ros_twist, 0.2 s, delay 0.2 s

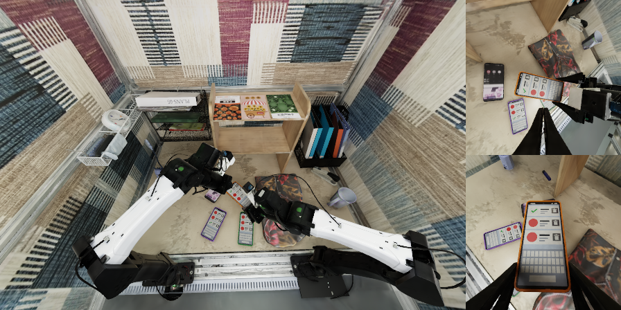R 219 -41 165, 52 44 -73, 67 -74 3, 70. L 257 43 263, 20 -55 -81, -56 -74 37, 0. Camera -24 37 799, 63 -2 -78, -5 -100 -1

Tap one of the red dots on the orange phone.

right_twist: {linear: {x: -0.007, y: 0.000, z: -0.010}, angular: {x: -0.03, y: 0.03, z: 0.02}}
right_gripper: {position: 0.056}
left_twist: {linear: {x: 0.000, y: 0.000, z: 0.000}, angular: {x: 0.01, y: -0.02, z: 0.00}}
left_gripper: {position: 0.000}
